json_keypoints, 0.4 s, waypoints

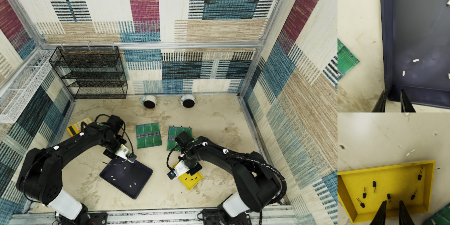R 204 -151 41, 2 12 -99, 84 54 8, 18. L 279 165 72, 6 -16 -98, -84 52 -14, 19. Camera -127 -61 884, 63 -1 -77, -3 -100 -1
{"right": {"points": [202.2, -165.0, 159.9, 188.1, -161.2, 39.3, 219.9, -140.5, 42.2]}, "left": {"points": [271.5, 184.6, 190.2, 262.3, 175.2, 69.4, 295.2, 154.6, 74.8]}}

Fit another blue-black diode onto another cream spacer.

{"right": {"points": [195.8, -160.4, 161.3, 187.5, -166.9, 40.2, 216.4, -141.9, 43.0]}, "left": {"points": [264.1, 184.5, 179.9, 258.6, 188.6, 58.6, 290.3, 167.2, 62.5]}}
